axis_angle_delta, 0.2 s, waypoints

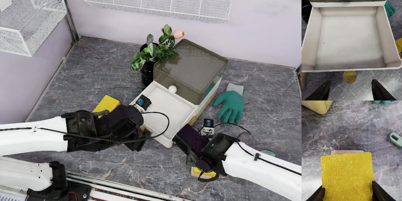R 194 -144 68, 45 -12 -88, 0 -99 13, 59. L 206 75 153, 62 -34 -71, -48 -88 0, 60. Camera -114 -21 765, 57 12 -81, 21 -98 1

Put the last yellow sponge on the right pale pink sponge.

right position: 1.0 0.5 -1.5; rotation: 0.50 -0.71 -0.50 4.2; gripper: 4.8
left position: 0.4 0.3 0.0; rotation: -0.25 -0.60 0.76 2.6; gripper: 6.0
